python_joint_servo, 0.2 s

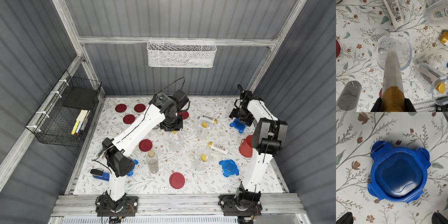R joints -11 122 102 -57 9 25, 450 -415 81, 17 -19 -97, -59 -80 5, 82. L joints -44 111 125 -89 1 -42, 285 24 251, 17 -19 -97, -7 -98 18, 25. Camera -125 66 893, 63 -2 -78, -1 -100 1
right.servo_j([-0.185, 2.126, 1.775, -1.002, 0.159, 0.428])
right.gripper.move(0.082)
left.servo_j([-0.765, 1.942, 2.180, -1.553, 0.016, -0.726])
left.gripper.move(0.025)

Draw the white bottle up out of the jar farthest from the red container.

right.servo_j([-0.056, 1.926, 1.780, -1.174, 0.106, 0.233])
right.gripper.move(0.065)
left.servo_j([-0.691, 1.898, 2.194, -1.536, 0.031, -0.659])
left.gripper.move(0.013)
